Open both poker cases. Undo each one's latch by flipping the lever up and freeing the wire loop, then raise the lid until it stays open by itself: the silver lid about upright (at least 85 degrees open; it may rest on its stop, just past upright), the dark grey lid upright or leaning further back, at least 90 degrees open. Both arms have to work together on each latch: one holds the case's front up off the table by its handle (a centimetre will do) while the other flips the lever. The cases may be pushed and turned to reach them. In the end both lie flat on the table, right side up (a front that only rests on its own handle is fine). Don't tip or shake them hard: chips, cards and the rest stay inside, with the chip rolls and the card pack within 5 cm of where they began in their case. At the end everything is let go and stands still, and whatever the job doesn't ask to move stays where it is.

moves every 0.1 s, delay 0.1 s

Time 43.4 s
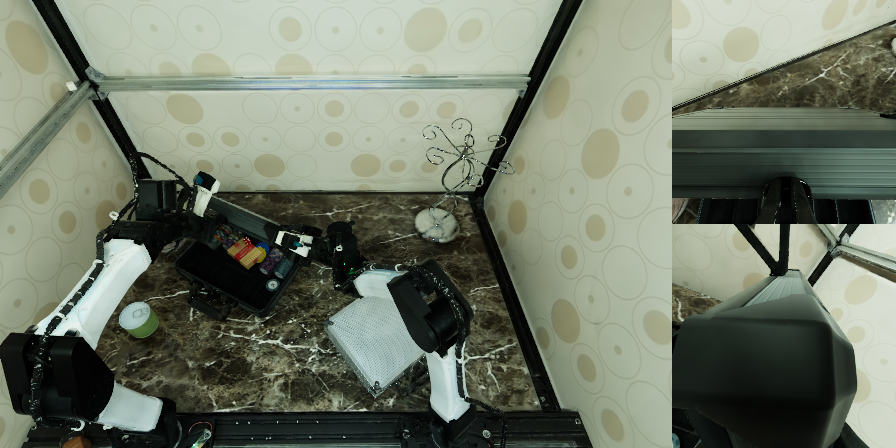C551 R461675385411509544532444577051 L429663388537562569588499453014

L499503499499500501511
L499504500
L499504500
L499504500
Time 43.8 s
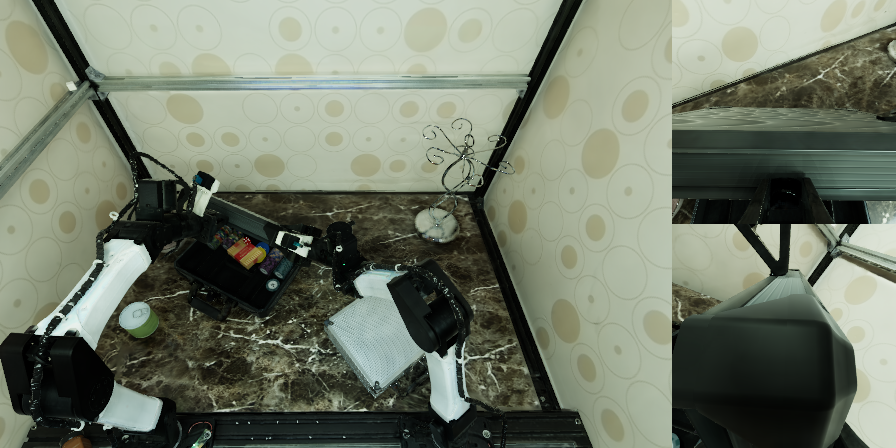C551 R461675385411509544532444577051 L429663388538562569589498454024

L496500496
L494496491
R502497504496500502500 L491493480498499499500
R504495509493501503500 L490490469497497496500
R507493515487501506500 L495488454497495493500
R510491521482501508500 L504481445499495490500
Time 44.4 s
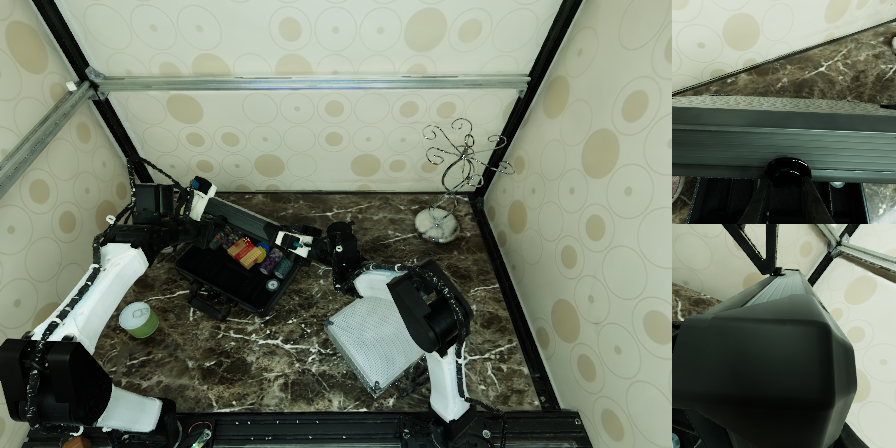C551 R461675386411509544532445577051 L426666382536565567590494457024

R514490528477502510500 L517481443501495489500
R515491531475502511500 L526485446501494488500
R516493534473502512500 L534494451500494488500
R517495536472503512500 L534499456499492488500
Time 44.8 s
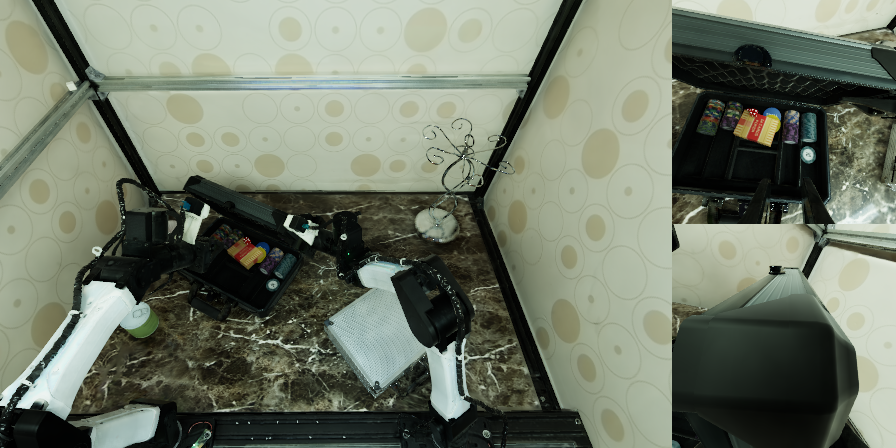C551 R465672394410509543538465586051 L433665364539563567591484462024

R518498537470503513500 L533499462500490488500
R518501538469503513500 L533497467501489488500
R518505538468503514500 L533496471503487487500
R518508538467504514500 L533497474503486486500
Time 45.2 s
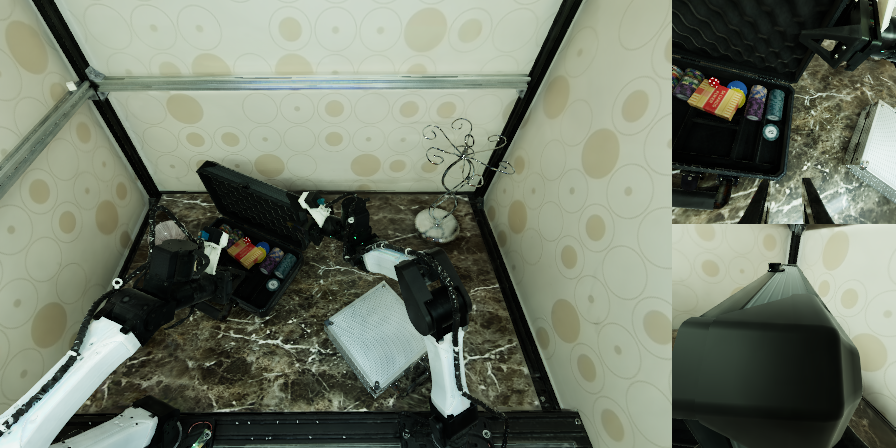C551 R472672406410510542542499591051 L449672348542564564591474467024

R517512537467504514500 L533498476503485486500
R517515537467504514500 L532497479503484485500
R515519535467504514500 L532497482503484484500
R515521534467505513500 L533498483503483484500
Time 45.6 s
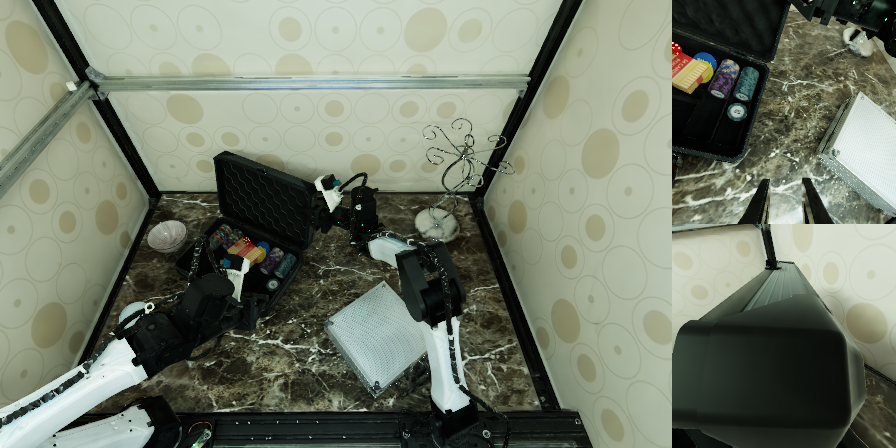C551 R477676416410510542543528586051 L461678338543563565590466473024

R513523531468505513500 L535501485502483484500
R512525528469505512500 L537503485502484483500
R510525525471505512500 L536504486502484482500
R509526523472505511500 L537504486501484482500
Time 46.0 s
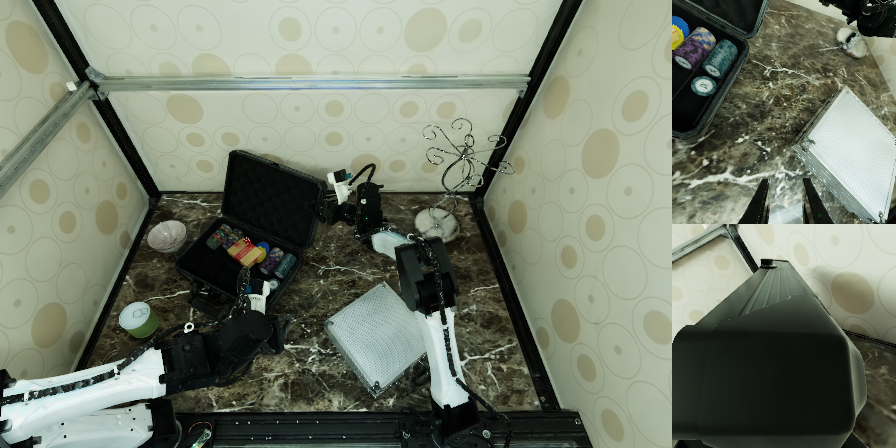C551 R482684425410511542540558571050 L476686328541560568589458484024

R508525520474505510506 L539504486501484481500
R506525518476505509500 L540505487501485481500
R505522515479504508500 L533502491502488483500
R504520513481504507500 L528498496503491486500
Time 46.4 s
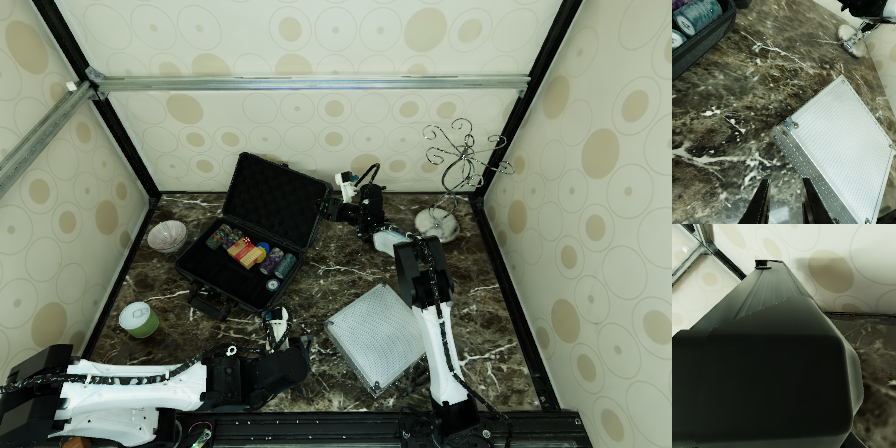C551 R484690429410512542537573557049 L485695322539559571587452492024

R503514510486503505514 L518488501503493488500
R502509507490503503511 L512483504503495490500
R502502505494502502522 L508479504503497492500
R503496504496502502515 L507479504503498494500
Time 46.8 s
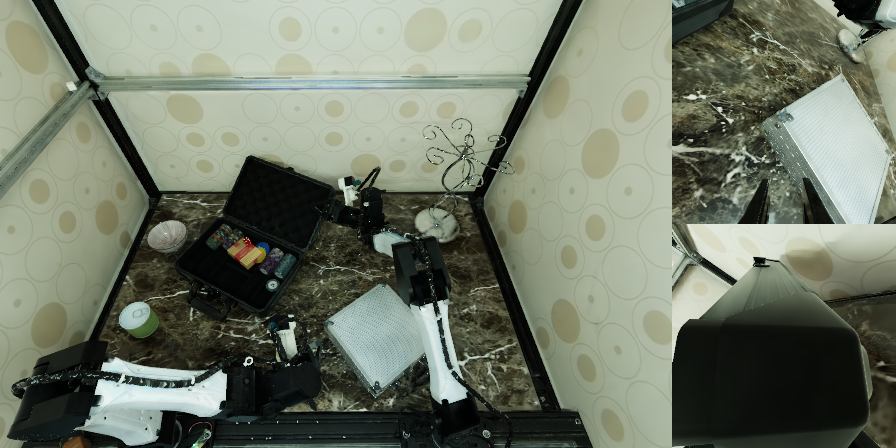C551 R485695431411514543536579549066 L488697321539556573584446496024

R503496504497501502509 L506481503503499495500
R503496504497501502500 L506482503503499496500
R502497503496501501500 L506483502502500496500
R501498502496501501500 L505486501502500497500
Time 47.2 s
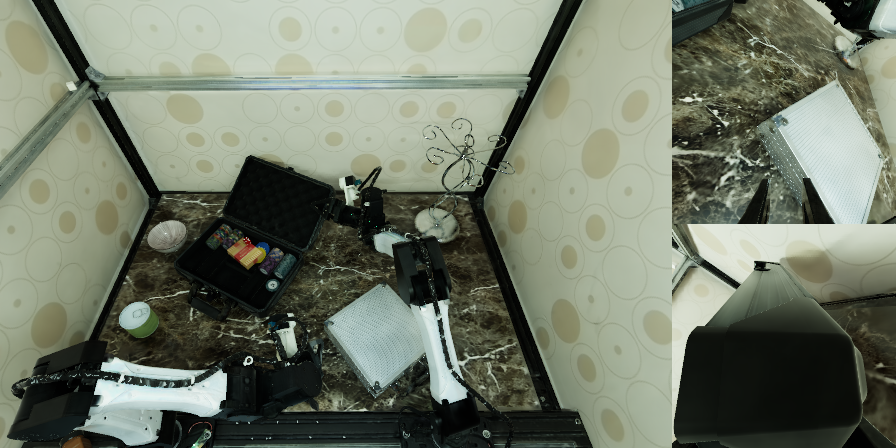C551 R486694431411514544536579549075 L490695322540554574583444497024

R500498502496501501500 L502491500
R500498502496501501500 L500496500
R500498502496501501500
R500498502497501501500
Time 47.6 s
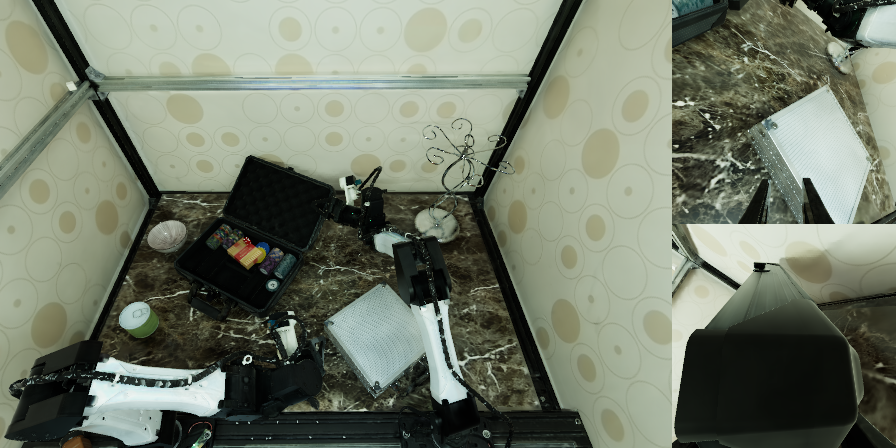C551 R486694432411513544536580548075 L490692322541552575581442496024

hold
hold
hold
hold
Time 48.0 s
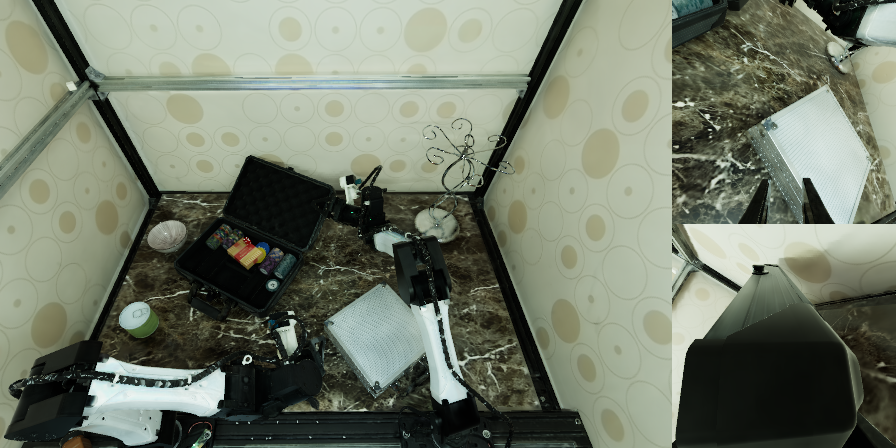C551 R485694432411514544535581546075 L490692322541552575582443496024

hold
R506498497501500500505
R512497494501500500505
R525496487
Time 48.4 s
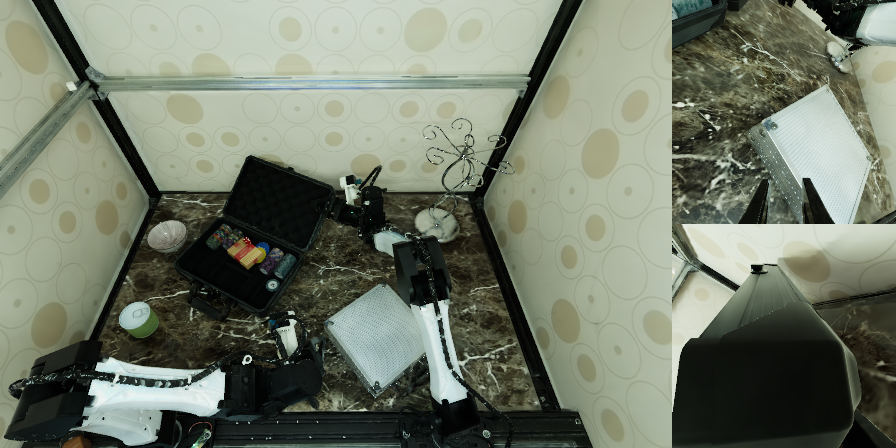C551 R486695432411515544536582545079 L490692322541552575582443496024

R536491481
R539482473497502498495
R537476469492504496495
R538480456486505493492
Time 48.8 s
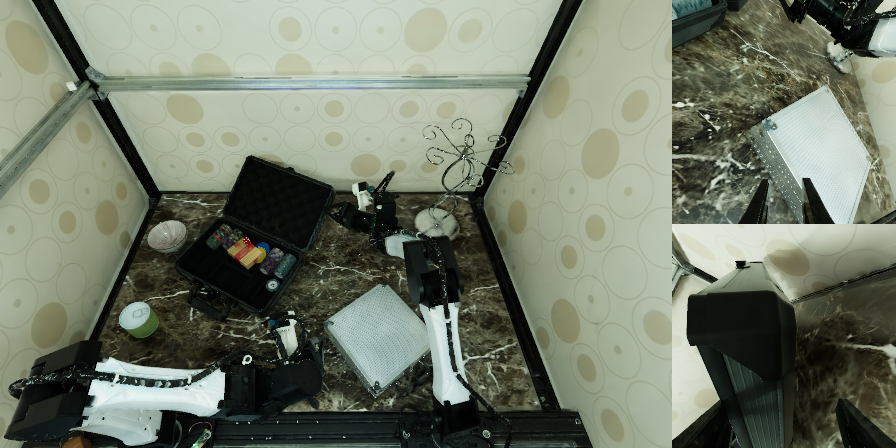C551 R500694424414521547540585534074 L490692322541552575582443496024

R537487444482506492492
R538498435478507491492
R539506433476508490492
R540511432474509490492
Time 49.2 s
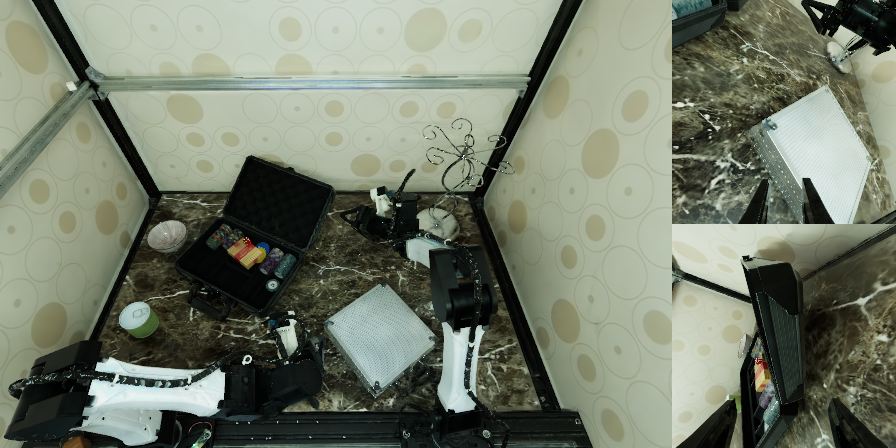C551 R511688409419534548547586517064 L490692322541552575582443496024

R540513430473509490492
R539515427472508490492
R538516426472508490492
R537518423471508490492
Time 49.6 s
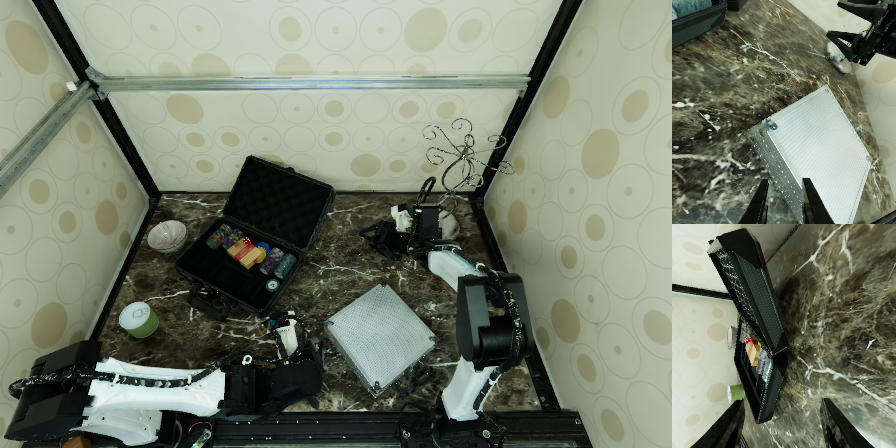C551 R524687390428552547555583492053 L490692322541552575582443496024

R536520420470508490492
R536521418469508490492
R535521416468507491492
R534522414468507491492
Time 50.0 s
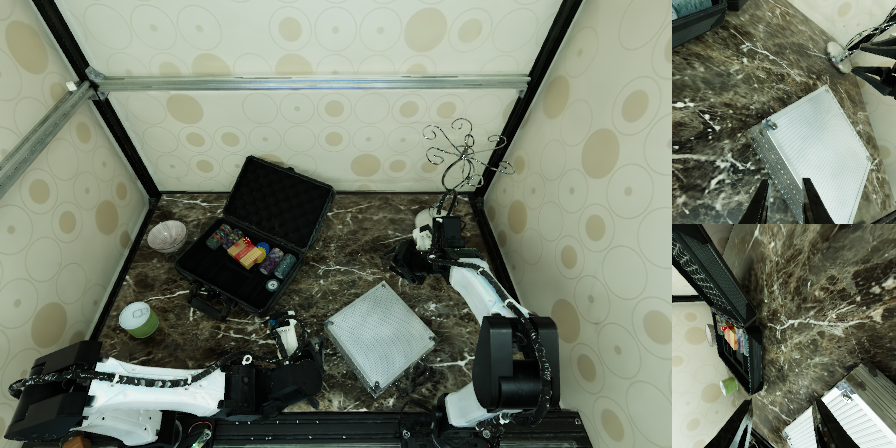C551 R536688370439568540559573467041 L490692322541552575582443496024

R533523412467507491492
R531523410467507491492
R530522410467507492492
R529522409467506493492
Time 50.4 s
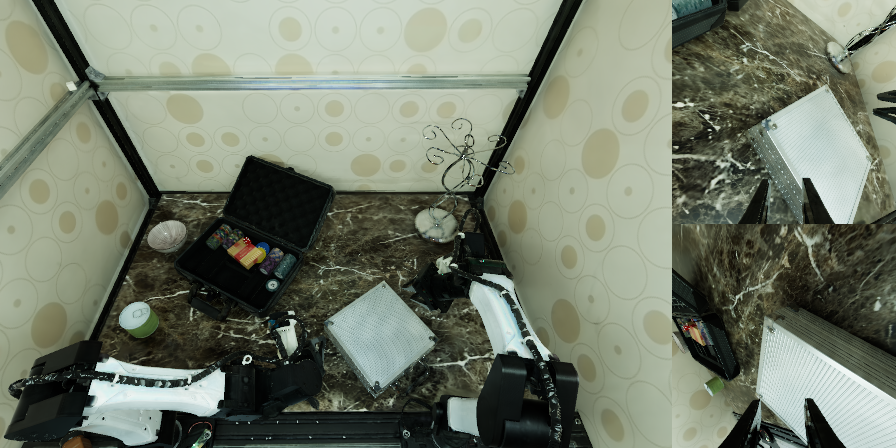C551 R548692349449582528560557443030 L490692322541552575582443496024

R527522408467506493495
R523525407467505493500
R520527407467505494500
R510530421474502497500
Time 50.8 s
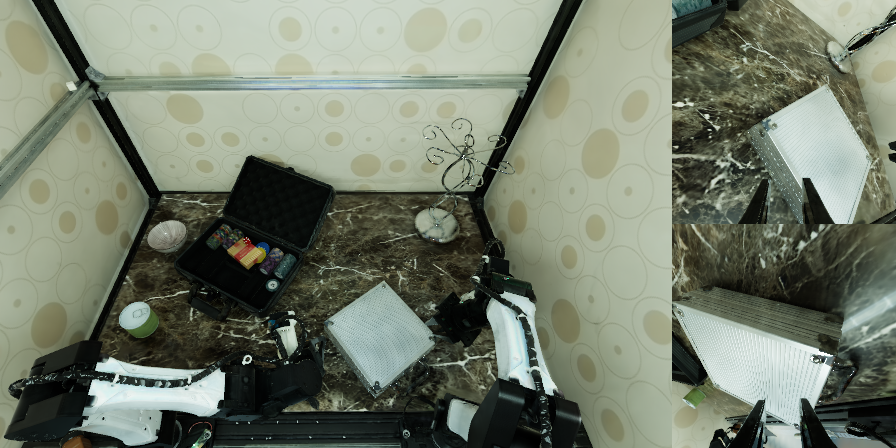C551 R559698327459591512556535425025 L490692322541552575582443496024

R501531437482498499500
R494522458489495501500
R493512474493495502500
R494505484495497502500
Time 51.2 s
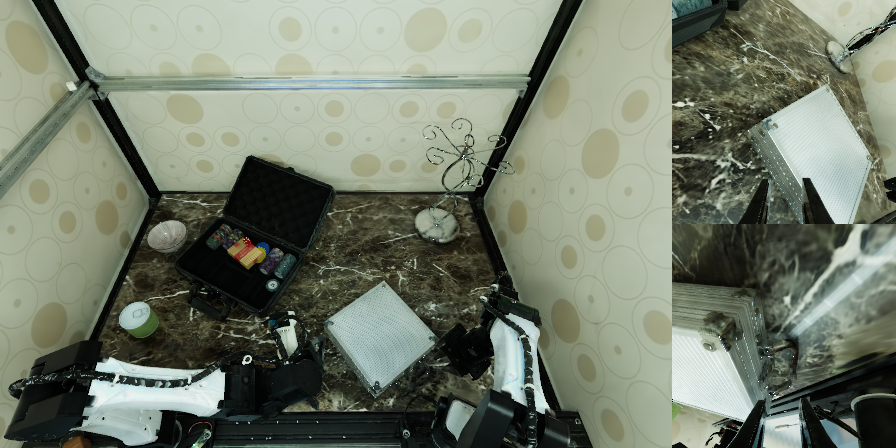C551 R561704315462593502556525421025 L490692322541552575582443496024

R494504486495498503500
R493504486495498503500
R493504486495498503500
R493503487495498503500
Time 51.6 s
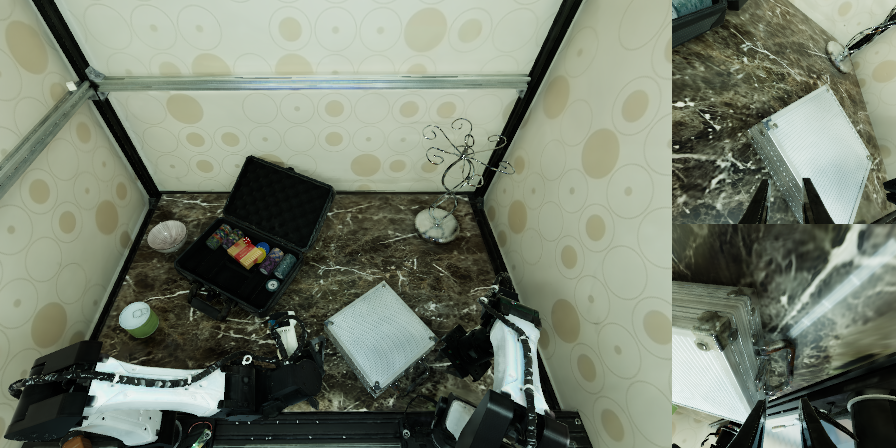C551 R561705314462592501557524421025 L490692322541552575582443496024

R495501490496499503500
R497500494498500502500
R498500497
hold
